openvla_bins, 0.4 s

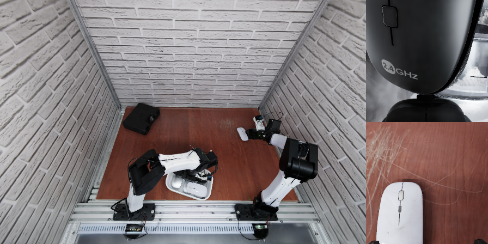R 470 63 994, -11 -12 99, 99 -10 10, 77. L 22 283 822, -25 46 85, -30 80 -52, 55. Camera 882, 2 -63 -78

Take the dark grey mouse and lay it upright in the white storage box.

128 128 128 128 128 128 213 128 131 131 128 127 128 111
